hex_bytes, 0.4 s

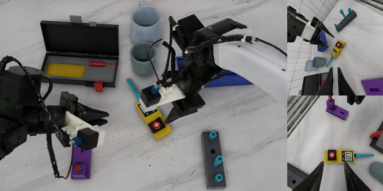R 40 617 291, -51 82 -25, -48 -3 87, 47. L -101 582 257, 82 52 25, -21 66 -72, 10. Camera 703, -1 88 47, 100 1 0

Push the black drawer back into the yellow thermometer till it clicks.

7BC8067E380190E8236B485B8138F980A7FE7FAE85
